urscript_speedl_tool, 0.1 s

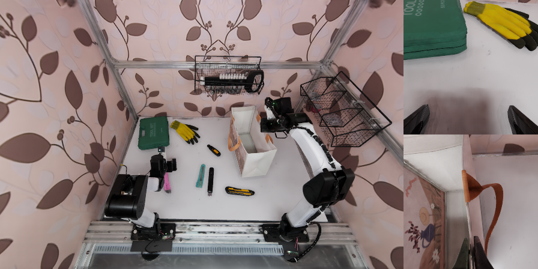R 315 644 565, -12 80 59, 99 10 7, 4. L -212 850 491, 3 55 83, 100 -4 -1, 93. Camera 891, 0 78 62, 100 1 0

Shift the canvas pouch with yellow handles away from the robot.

speedl(in_tool([-0.013, -0.004, 0.019, 0.00, 0.00, 0.00]), a=5) # right
rq_move(255) # right
speedl(in_tool([0.000, 0.000, 0.000, 0.00, 0.00, 0.00]), a=5) # left
rq_move(0) # left
